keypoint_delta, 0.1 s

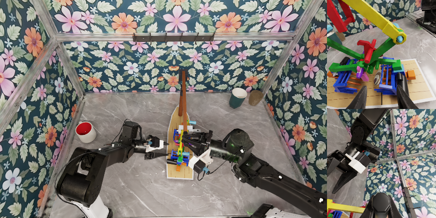R 81 617 353, -94 6 35, 3 -97 23, 18. L 10 777 395, 96 28 2, -6 28 -96, 45. Camera 900, 0 78 63, 100 0 0

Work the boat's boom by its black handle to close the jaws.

R498533499501480506500505495 L502492505502498498502488505
